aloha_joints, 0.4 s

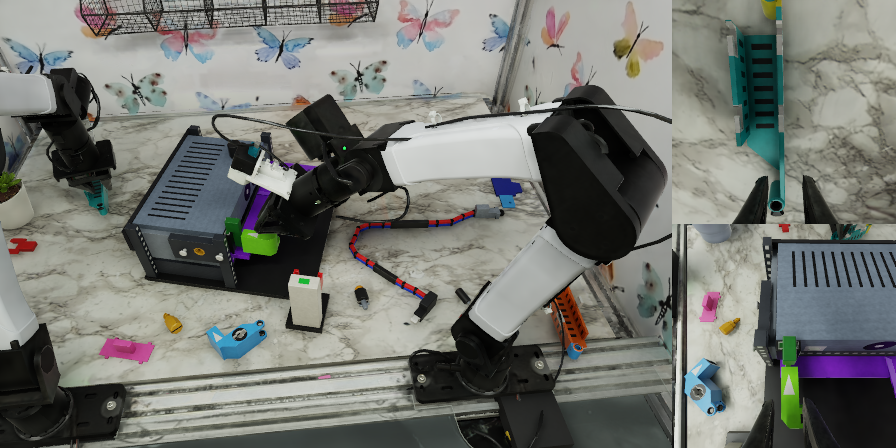R joints 45 77 46 -16 -20 -22, 214 -6 154, 21 71 -67, 96 -27 2, 23. L joints 2 118 86 -43 -4 -13, 444 328 56, 25 7 -97, 26 -97 -1, 27. Camera -307 -70 685, 69 -6 -72, -10 -100 -1
[0.035, 2.063, 1.504, -0.758, -0.062, -0.232, 0.28, 0.782, 1.349, 0.811, -0.276, -0.357, -0.384, 0.24]

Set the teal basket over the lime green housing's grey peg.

[0.044, 2.097, 1.463, -0.676, -0.049, -0.218, 0.22, 0.782, 1.349, 0.811, -0.276, -0.357, -0.384, 0.24]
